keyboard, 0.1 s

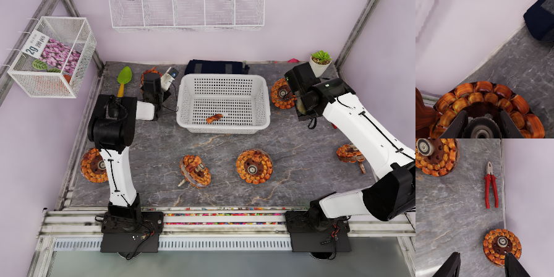R 339 636 492, 49 72 49, 84 -54 -5, 44. L -222 773 739, -10 37 93, 68 71 -21, 31. Camera 872, -1 86 51, 100 2 0

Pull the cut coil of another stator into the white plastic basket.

R> a3 r4 w2 q1 j1 x1 L> r22 w5 i3 x31
